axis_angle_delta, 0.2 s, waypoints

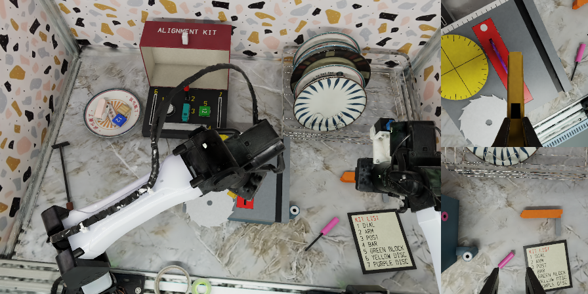R 273 -290 223, 42 0 -91, 0 -100 0, 27. L 233 -16 240, 26 -23 -94, -48 -87 8, 14. Camera -7 22 887, 43 2 -90, 8 -100 1

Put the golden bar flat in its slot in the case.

right position: 0.0 0.0 0.0; rotation: 0.84 0.05 0.54 0.1; gripper: 2.7
left position: 4.9 1.5 3.3; rotation: -0.28 -0.27 -0.92 19.3; gripper: 0.0
